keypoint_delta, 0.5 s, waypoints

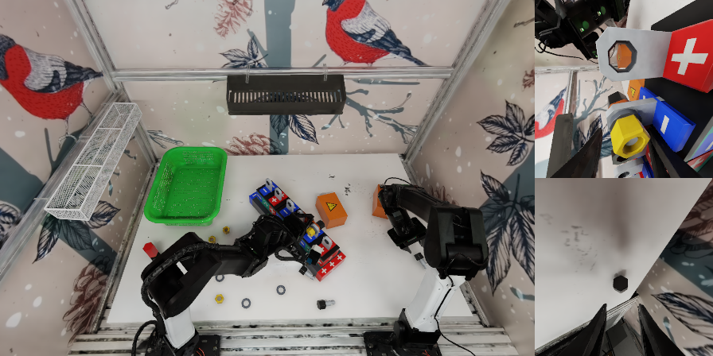R 489 828 391, 56 78 -28, 82 -50 27, 36. L 127 750 435, 76 27 59, -22 96 -16, 53. Camera 887, 0 77 64, 100 0 0

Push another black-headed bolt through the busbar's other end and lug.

R500500500504498501496502499 L510500510498507497501499500
